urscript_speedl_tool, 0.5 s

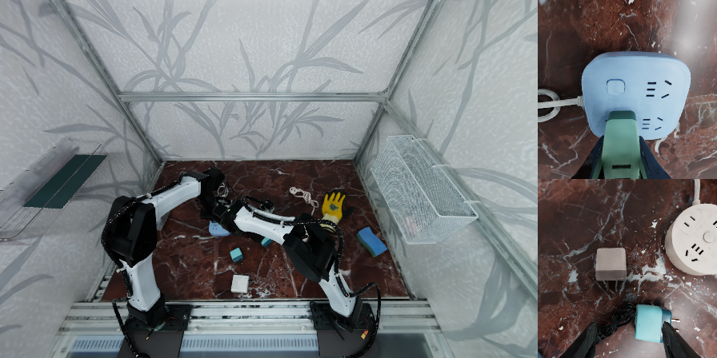R -29 716 336, 37 85 38, 74 -1 -68, 58. L -234 734 394, -2 100 -1, 4 -1 -100, 26. Camera 797, 0 77 64, 100 0 0

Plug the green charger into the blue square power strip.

speedl(in_tool([-0.001, 0.001, 0.002, -0.01, 0.00, 0.00]), a=5) # right
rq_move(94) # right
speedl(in_tool([0.001, -0.007, -0.014, 0.05, 0.02, 0.00]), a=5) # left
rq_move(149) # left
